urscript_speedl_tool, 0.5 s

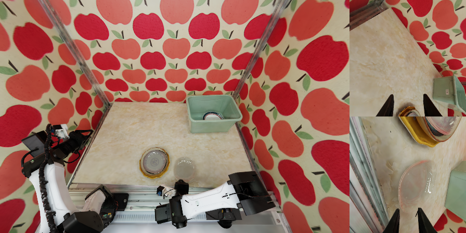R 33 719 123, 4 76 65, 9 -65 75, 26. L -439 527 315, 14 49 86, 60 -73 32, 40. Camera 793, 0 77 63, 100 0 0

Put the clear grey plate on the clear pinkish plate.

speedl(in_tool([-0.019, -0.013, 0.007, -0.01, 0.00, 0.00]), a=5) # right
rq_move(183) # right
speedl(in_tool([0.000, 0.000, 0.000, 0.00, 0.00, 0.00]), a=5) # left
rq_move(145) # left
